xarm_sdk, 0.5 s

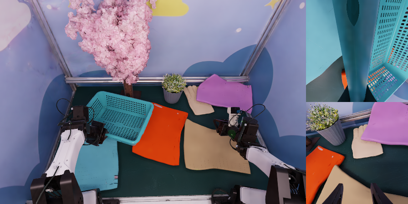R 360 -295 133, 86 27 -44, 15 -95 -28, 46. L 293 280 136, 41 -34 -85, 82 -26 50, 13. Camera -125 78 885, 64 -3 -77, -3 -100 2
right.set_servo_cartesian([360.3, -295.0, 132.6, -147.7, -58.4, -19.3])
right.set_gripper_position(430)
left.set_servo_cartesian([293.4, 279.7, 136.2, 149.2, 10.0, 66.2])
left.set_gripper_position(119)

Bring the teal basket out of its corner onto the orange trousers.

right.set_servo_cartesian([357.3, -259.0, 131.8, -122.9, -38.2, -28.6])
left.set_servo_cartesian([289.4, 206.0, 154.4, 144.8, 7.9, 37.7])
left.set_gripper_position(0)
